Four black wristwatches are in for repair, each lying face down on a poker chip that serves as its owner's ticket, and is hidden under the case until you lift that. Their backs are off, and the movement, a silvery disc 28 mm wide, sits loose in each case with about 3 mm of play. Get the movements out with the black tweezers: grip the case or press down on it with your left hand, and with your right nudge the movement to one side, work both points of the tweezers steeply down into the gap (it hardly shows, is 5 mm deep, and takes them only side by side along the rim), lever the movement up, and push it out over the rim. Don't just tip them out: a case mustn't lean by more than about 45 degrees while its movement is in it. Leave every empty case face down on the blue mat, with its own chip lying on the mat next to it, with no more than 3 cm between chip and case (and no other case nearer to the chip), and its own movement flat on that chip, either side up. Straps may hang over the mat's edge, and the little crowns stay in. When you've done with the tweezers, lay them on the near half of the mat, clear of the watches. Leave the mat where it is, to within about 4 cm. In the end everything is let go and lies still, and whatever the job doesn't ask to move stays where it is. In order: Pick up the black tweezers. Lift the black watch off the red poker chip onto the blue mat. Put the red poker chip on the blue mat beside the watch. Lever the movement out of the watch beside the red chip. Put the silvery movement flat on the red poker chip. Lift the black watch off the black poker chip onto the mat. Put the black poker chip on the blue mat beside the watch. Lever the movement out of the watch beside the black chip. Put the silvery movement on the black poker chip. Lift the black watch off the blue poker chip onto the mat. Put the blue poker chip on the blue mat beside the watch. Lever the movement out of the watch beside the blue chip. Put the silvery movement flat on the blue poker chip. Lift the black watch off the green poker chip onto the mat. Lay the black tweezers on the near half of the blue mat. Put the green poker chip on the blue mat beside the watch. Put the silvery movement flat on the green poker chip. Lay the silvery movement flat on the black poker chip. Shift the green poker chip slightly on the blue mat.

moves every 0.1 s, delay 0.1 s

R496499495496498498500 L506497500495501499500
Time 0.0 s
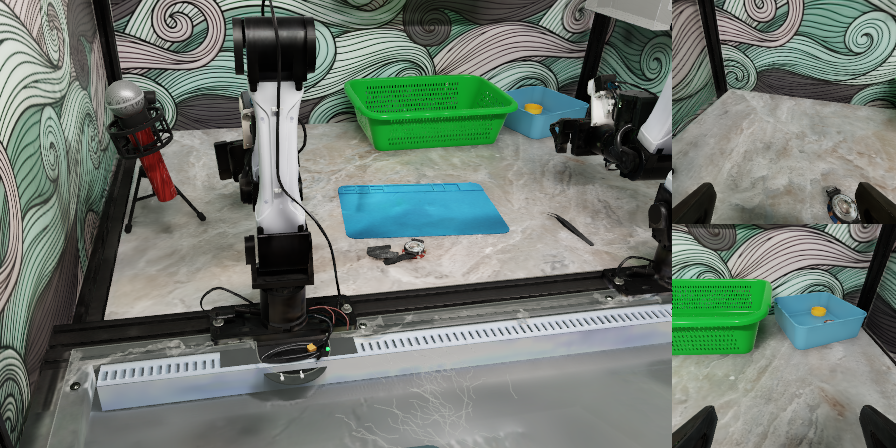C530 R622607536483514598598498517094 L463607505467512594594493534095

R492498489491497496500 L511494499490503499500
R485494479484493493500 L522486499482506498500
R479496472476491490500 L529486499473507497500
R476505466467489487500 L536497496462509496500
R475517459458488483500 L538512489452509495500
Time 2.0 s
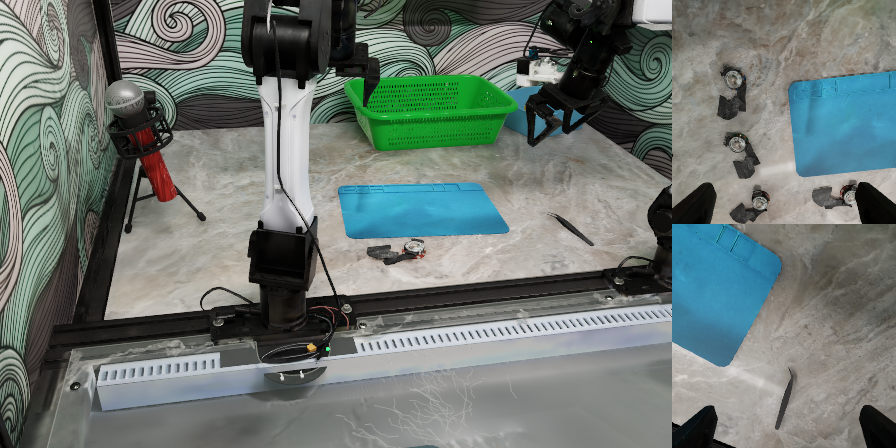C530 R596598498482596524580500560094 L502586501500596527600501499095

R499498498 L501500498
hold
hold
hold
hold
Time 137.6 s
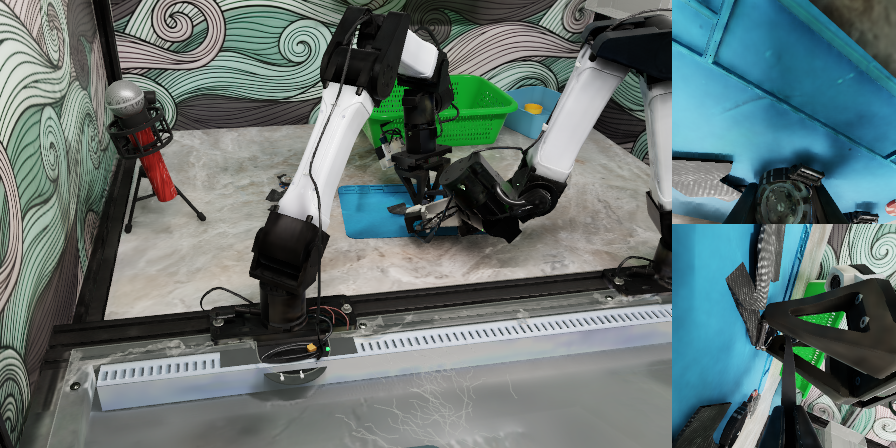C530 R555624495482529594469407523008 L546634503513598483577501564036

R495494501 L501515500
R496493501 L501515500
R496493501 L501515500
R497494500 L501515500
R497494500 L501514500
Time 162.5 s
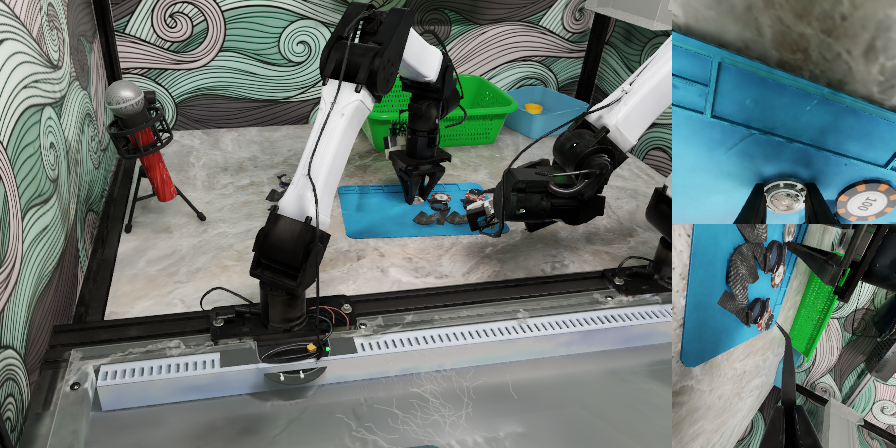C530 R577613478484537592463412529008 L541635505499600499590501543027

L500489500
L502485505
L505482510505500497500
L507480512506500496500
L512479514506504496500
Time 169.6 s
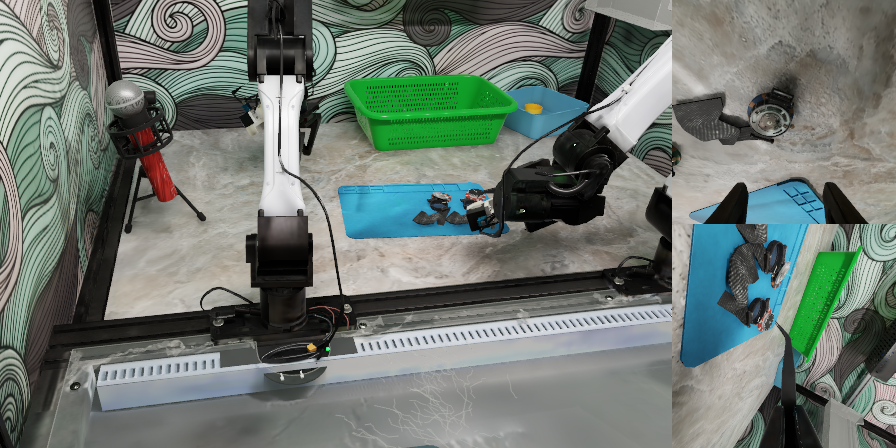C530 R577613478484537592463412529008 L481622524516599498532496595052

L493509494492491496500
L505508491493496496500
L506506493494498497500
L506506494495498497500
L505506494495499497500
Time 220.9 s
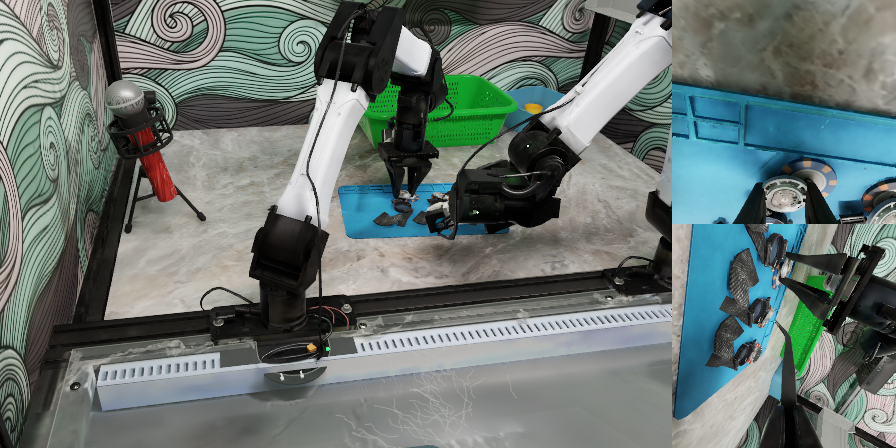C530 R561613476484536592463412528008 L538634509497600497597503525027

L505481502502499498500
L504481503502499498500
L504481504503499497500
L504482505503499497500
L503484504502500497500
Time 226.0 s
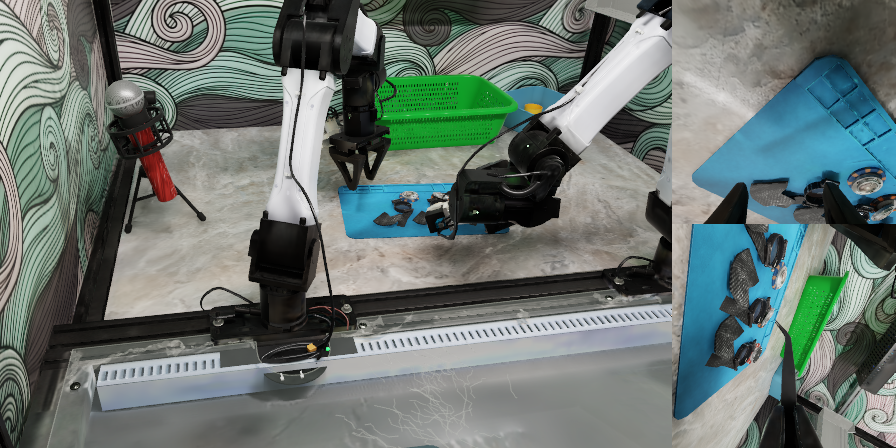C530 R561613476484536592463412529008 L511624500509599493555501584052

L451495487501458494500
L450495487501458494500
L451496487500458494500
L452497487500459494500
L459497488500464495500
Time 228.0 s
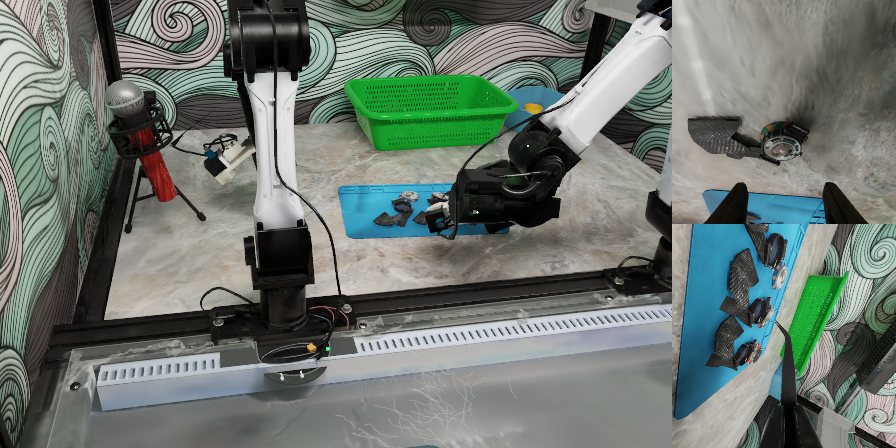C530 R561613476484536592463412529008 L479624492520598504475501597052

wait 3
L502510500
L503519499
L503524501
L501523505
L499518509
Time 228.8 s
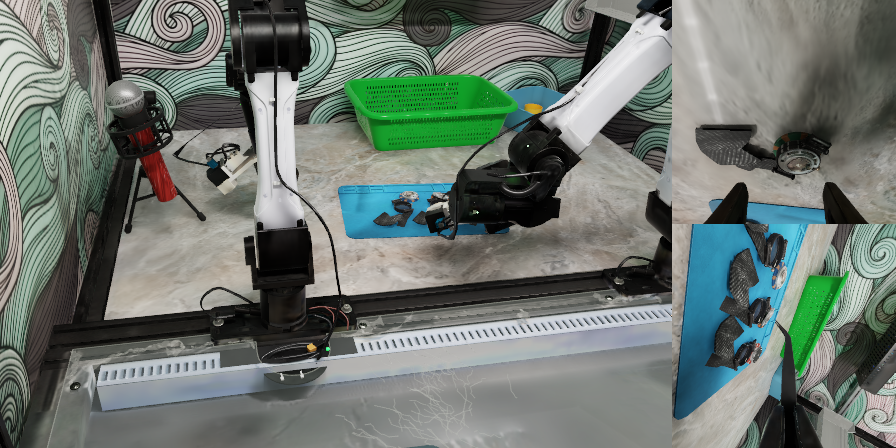C530 R561613476484536592463412529008 L480629489520598502476503597052

L499515509
L499513508
L499512507
L499511505
L499509505
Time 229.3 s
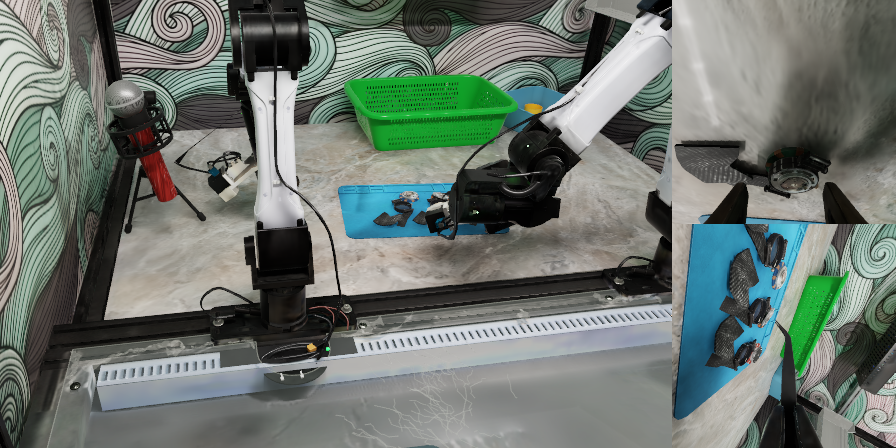C530 R561613476484536592463412529008 L480632490520598503476502597052

L499507504
L499506504
L499506504
L499507504
L499505503
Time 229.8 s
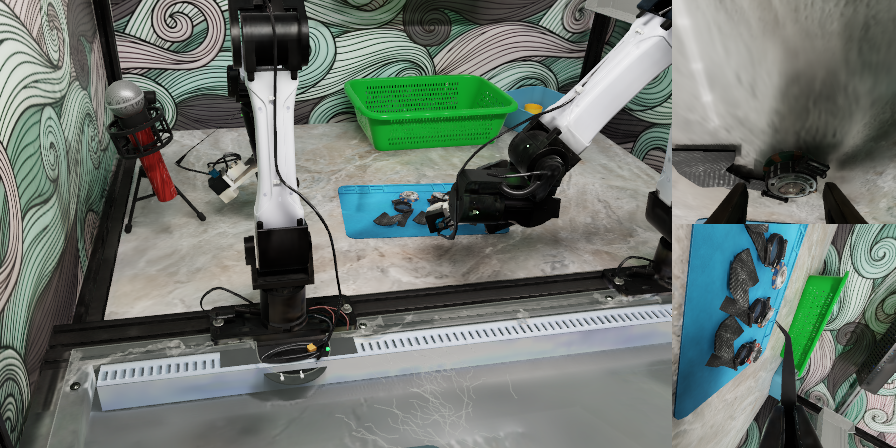C530 R561613476484536592463412529008 L480633491520598503476502597052

L499503503
L499500502
hold
hold
hold
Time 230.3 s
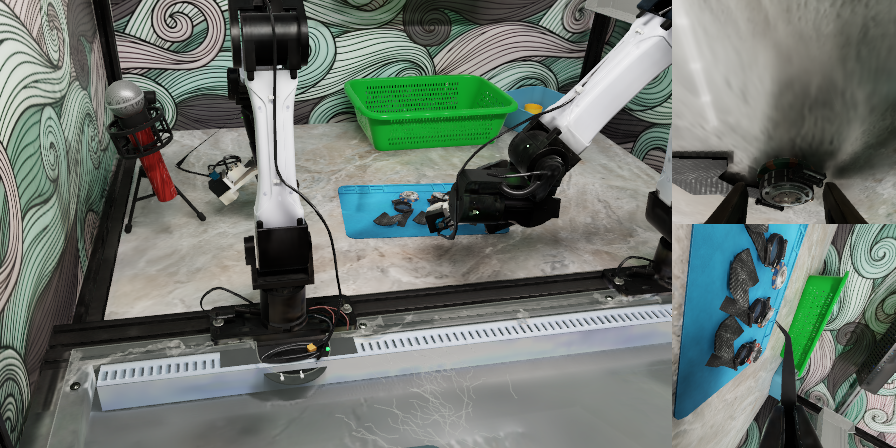C530 R561613476484536592463412529008 L480634491520598504475501597052

L500500500500500499495
L500500500500500499495
L500500500500500500492
L500499500500500500492
L499499500500500500492
L500499500500500500492
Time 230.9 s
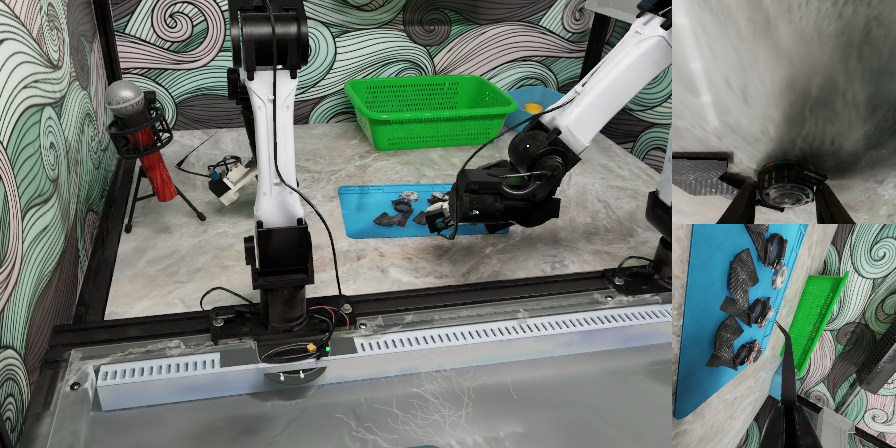C530 R561613476484536592463412529008 L480634491520598503475502597039

L500499500500500500492
L500499500500500500492
L499499500500500500495
L500499500500500500495
L500499500500500500506
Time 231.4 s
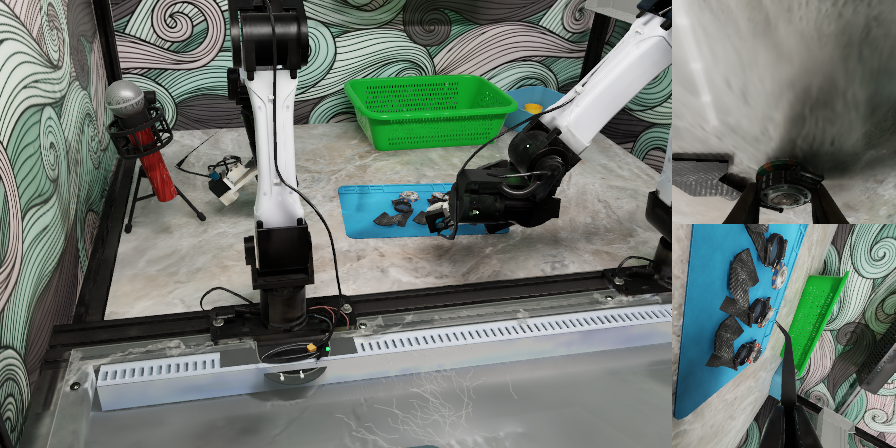C530 R561613476484536592463412529008 L480634491520598503475502597036

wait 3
L500497501
L500495500
L500488500
L500482501
L501474502501502500500
L501468501501505500500
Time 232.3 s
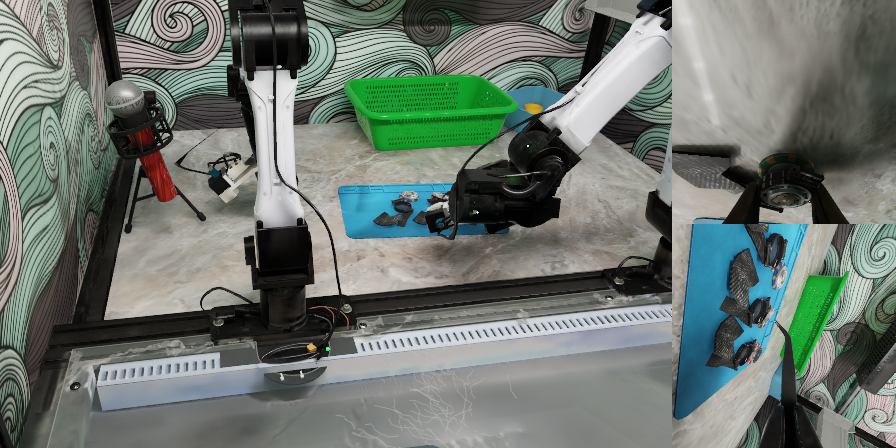C530 R561613476484536592463412529008 L480631492520598502475503597036

L507458501501515500500
L513451501501525500500
L528456503501535500500
L540467503500540499500
L551483502498542500500
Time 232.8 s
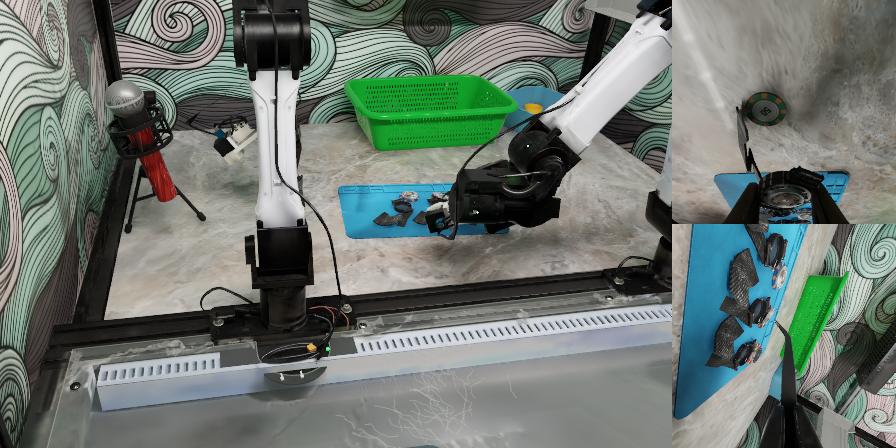C530 R561613476484536592463412529008 L487615497520598501504498600036

L555496504496543500500
L556503507496542500500
L554503510497542500500
R492501502499500499493 L543512508498541500500
R483501504498501498493 L532521505499541501500
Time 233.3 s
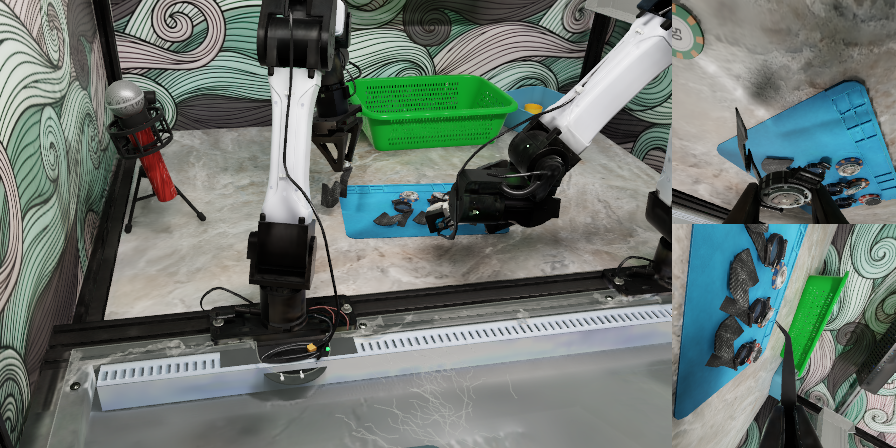C530 R561613476484536592463412528008 L511615502518598488555500583036

R466502508496502495493 L515533499499537501500
R453505512494504493493 L503539498499533501500
R446508515493504490493 L497535501501522501500
R445510516492504488493 L497531502502514501500
R453511513492503487493 L497524503502508501500
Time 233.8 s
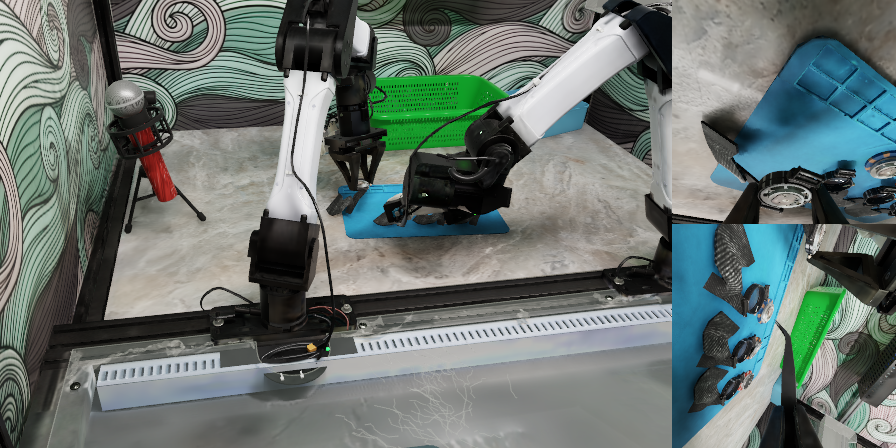C530 R541613480490542590464414536008 L515627500513597480580502560036

R462511511493503487493 L498519503503505501500
R483511506495501488493 L498514503502503501500
R497511503497500489493 L498511501
R506510501498499491493 L498507502
R504509501498500493493 L498507501
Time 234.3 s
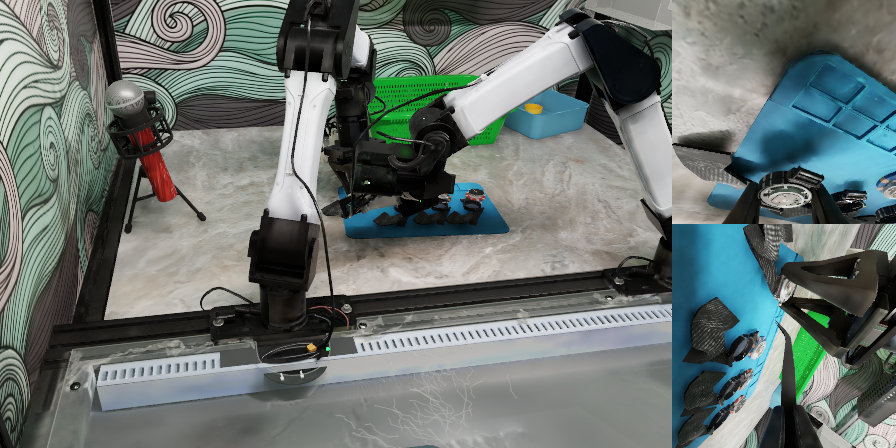C530 R531614483495547588459418541008 L515630501513597481582500558036

R503508501499500495493 L498507500
R502508501499500495493 L498506500
R501507501499500496493 L498506499
R500504501 L499504499
L499502499
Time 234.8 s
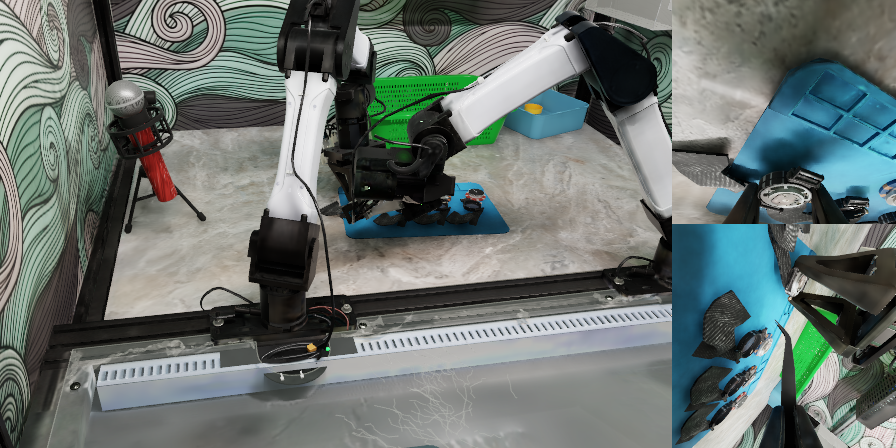C530 R532616483498548588455421542008 L514632501512598481582501557036

hold
hold
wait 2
L501501499500500501500
L501505499501500502500
L501508499501500503500
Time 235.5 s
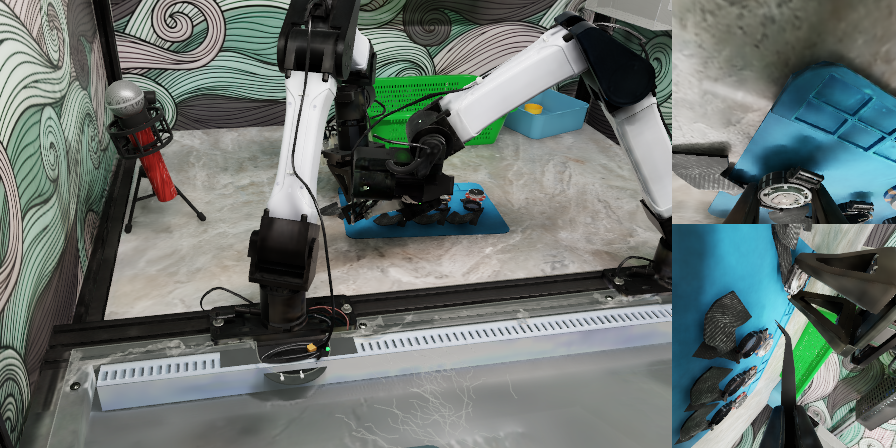C530 R531616483498548588455421542008 L514633501511598481583502556036

L501510500502500503500
L501508502502499502500
L500507502
L500507502
L500507502
L500506501
L500506501
L500506501
L500506501
L500505501
L500505501
L500505501
L500505502
L500504502
L500504502
L500504502
L500504503
L500504503
L500504503
R494501505 L500504502
R489502510 L500504502
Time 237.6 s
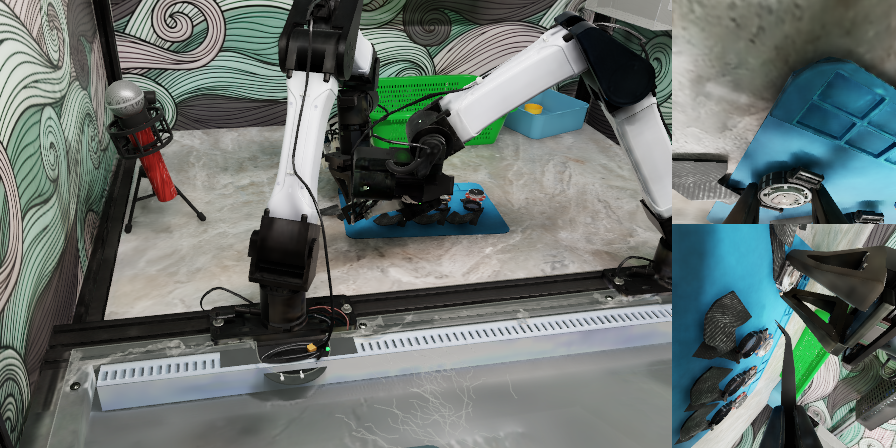C530 R531615483498548588455421542008 L514634500509598481583503555036

R485503514 L500504503
R484505515 L500504503
R486506512 L500504502
R488506509 L500504503
R490506506 L500505502
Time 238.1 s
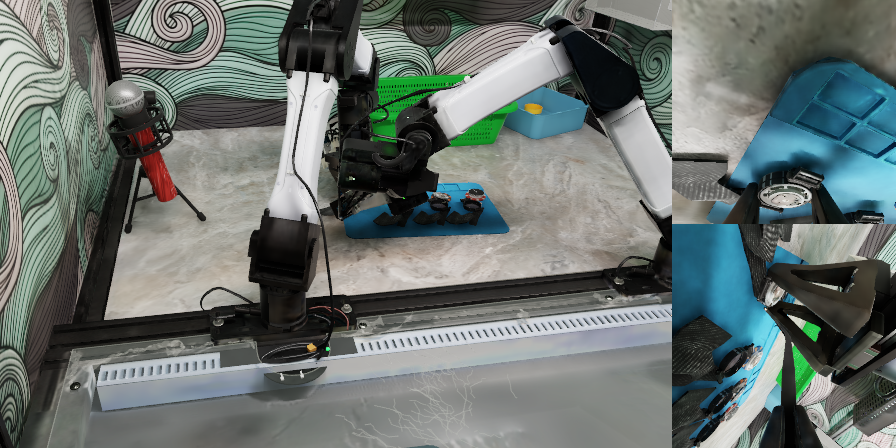C530 R526616489498548588455421542008 L514634500509598481583503555036

R490506506 L500505503
R492507505 L500505502
R495508503 L500504502
R498508501 L500505502
R499508499 L500505502
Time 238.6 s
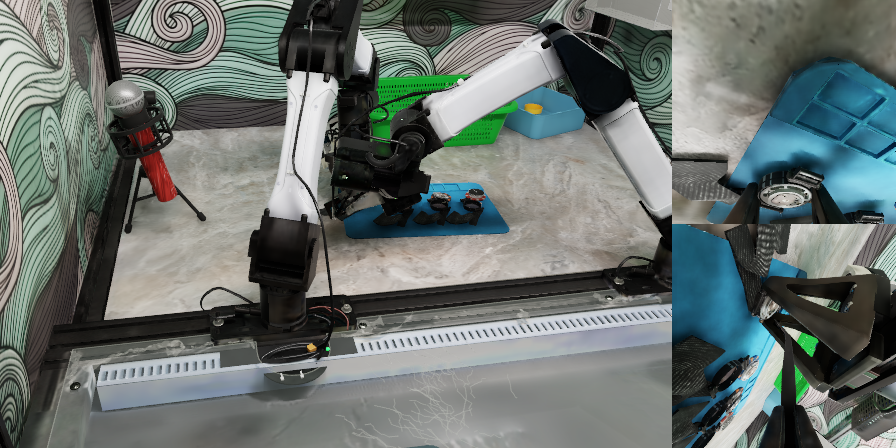C530 R524617490498548588454421542008 L514634500509598481583503555036

R500507499 L500505502
R500507499 L500504502
R501508499 L500504502
R501508499 L500504502
R501508499 L500504503
R501507499 L500504503
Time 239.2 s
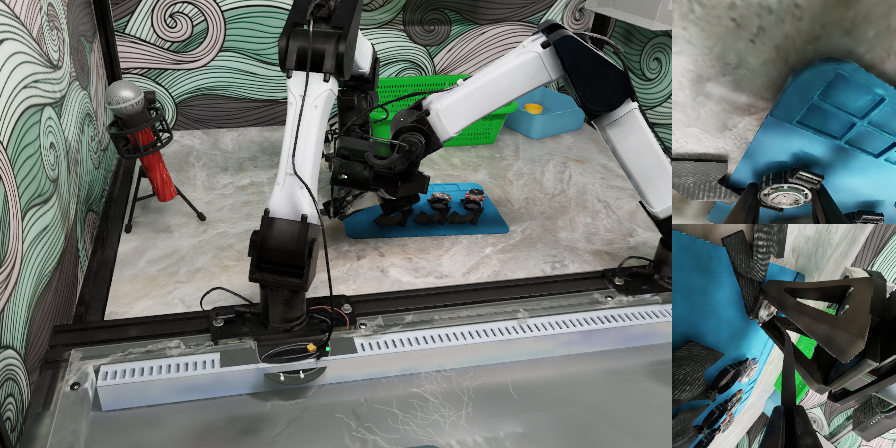C530 R524618490497548588455421542008 L514634500509598481583503555036

R502506499 L500504503
R501504499 L500504502
L500504503
L500505502
L500505502
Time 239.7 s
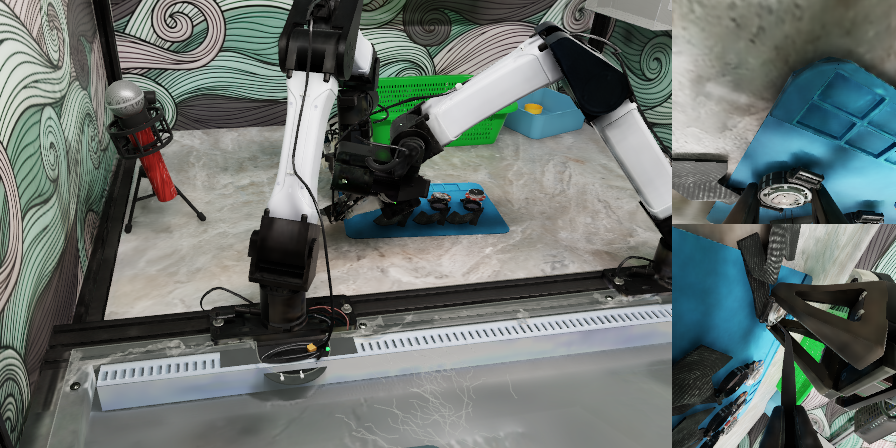C530 R525620490498548588454422542008 L514634500509598481583503555036

L500505502
L500505502
R501500500 L500504502
R501500500 L500504502
R501500499 L500504502
R501500498 L500504503
R502501498 L500504502
R503502498 L500504502
R503502498 L500504503
R502501498 L500504502
R502502497 L500505502
R502502497 L500505503
R502502497 L500505503
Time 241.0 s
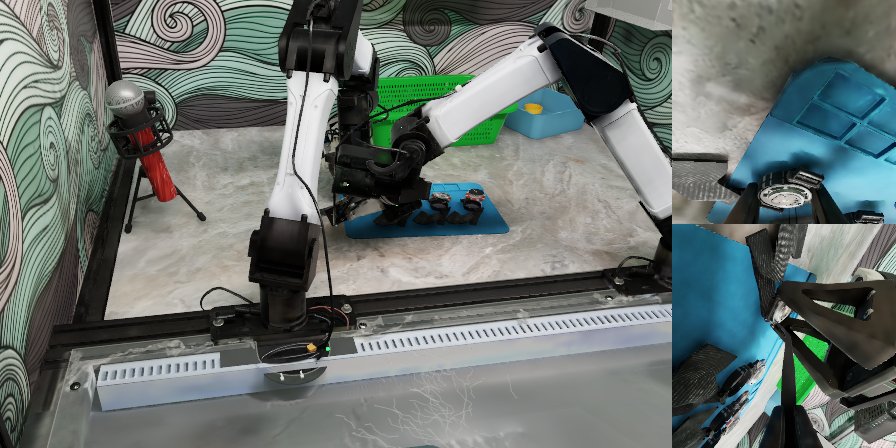C530 R525620490498548588454422542008 L514634500509598481583503555036

R502501497 L500505502
R502501497 L500505502
R502501498 L500505502
L500505502
L500505502
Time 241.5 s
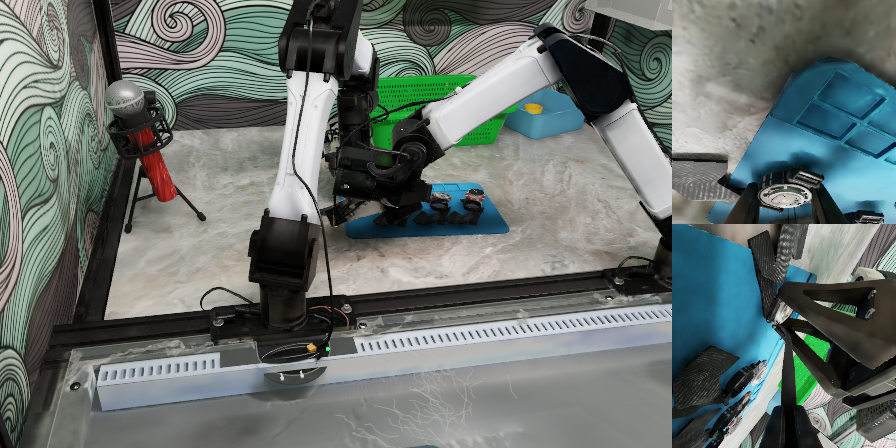C530 R525621490498548588456421542008 L514634500509598481583503555036

L500504502
L500504502
L500504502
L500504503
L500505502
L500505503
L500505502
L500505502
R501500499 L500505502
R501500500 L500505502
R501501500 L500505502
L500504502
R501501500 L500504502
R500502501 L500504502
R500502501 L500505502
R499502501 L500505503
R499503502 L500505503
R498503502 L500505502
R498503503 L500504502
R498503503 L500504502
R498503503 L500504502
R498503502 L500505502
R498503503 L500505503
R498503502 L500504502
R498503502 L500504502
R498503501 L500505503
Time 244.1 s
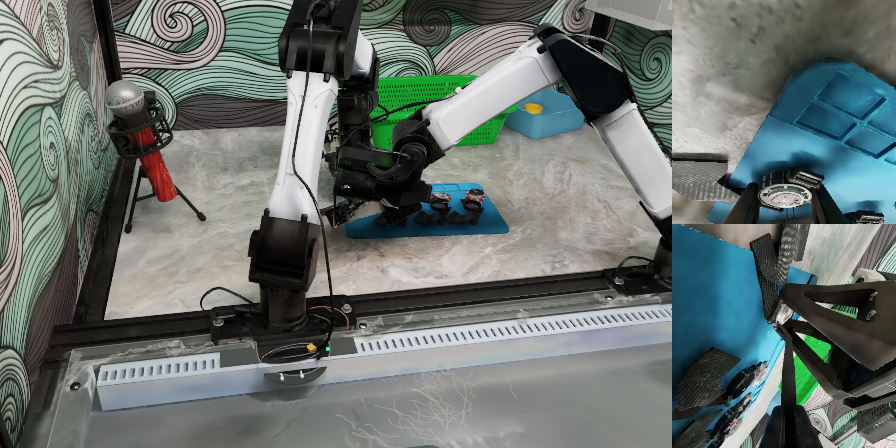C530 R525621489498548588455421542008 L514634500509598481583503555036

R498502501 L500505503
R498502501 L500505503
R498502501 L500505502
R498502500 L500505503
R498502500 L500505502
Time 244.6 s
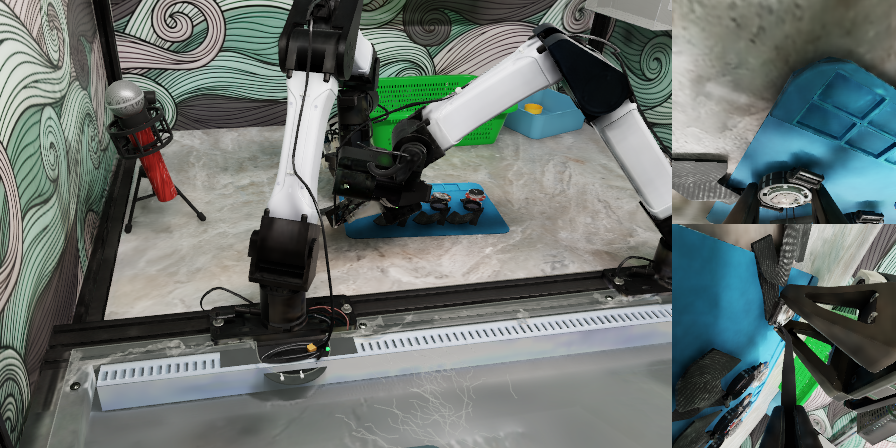C530 R525621490498548588455421542008 L514634500509598481583503555036

L500504502
L500505502
L500505502
R501502499504500505493 L500505502
R502504497507500508493 L500504502
